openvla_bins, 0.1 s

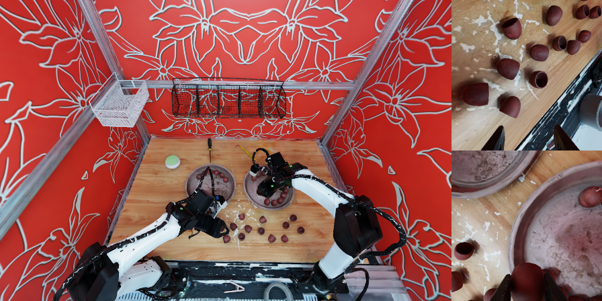R 164 188 853, -36 47 80, 69 -45 57, 29. L -14 320 737, 62 51 59, 70 -1 -72, 48. Camera 861, 1 -66 -75

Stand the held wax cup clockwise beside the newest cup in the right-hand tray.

129 129 131 127 131 121 61 130 131 128 137 131 139 124
